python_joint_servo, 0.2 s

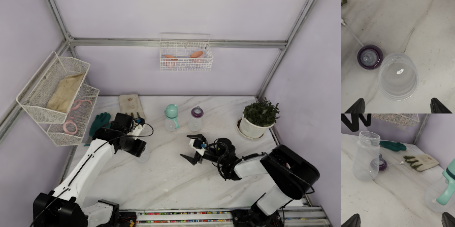R joints 33 93 24 58 -28 -24, 285 -17 128, 46 87 -19, 87 -39 32, 90. L joints -15 69 58 -53 7 11, 270 210 162, 39 -23 -89, -48 -88 2, 71. Camera -143 82 870, 65 -3 -76, -2 -100 2
right.servo_j([0.575, 1.625, 0.413, 1.014, -0.489, -0.423])
right.gripper.move(0.090)
left.servo_j([-0.268, 1.204, 1.020, -0.930, 0.117, 0.195])
left.gripper.move(0.071)

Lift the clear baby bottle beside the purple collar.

left.servo_j([-0.289, 1.236, 0.994, -0.828, 0.101, 0.180])
